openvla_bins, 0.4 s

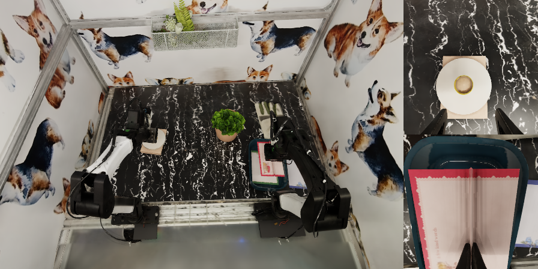R 306 99 938, 4 36 93, 100 1 -4, 2. L -239 -4 1005, 10 -5 99, 99 11 -9, 56. Camera 983, -3 -52 -86

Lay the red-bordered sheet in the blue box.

127 156 175 129 125 125 0 128 128 128 128 128 128 155
